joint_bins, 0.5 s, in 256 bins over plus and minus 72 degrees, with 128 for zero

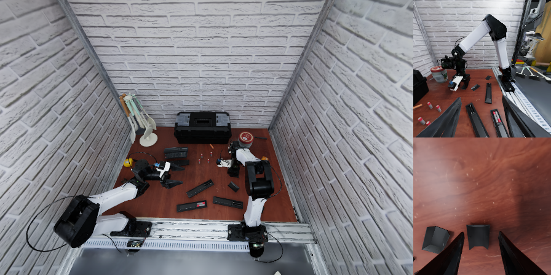R joints 8 109 71 -51 -4 -70, 343 -252 29, 2 7 -100, 97 -24 0, 58. L joints -24 73 27 45 65 1, 205 38 242, -1 -100 0, -100 1 1, 70. Camera -112 -102 932, 63 2 -77, 3 -100 -1

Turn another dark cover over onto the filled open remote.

128 130 126 132 128 128 162 128 128 128 128 128 128 190
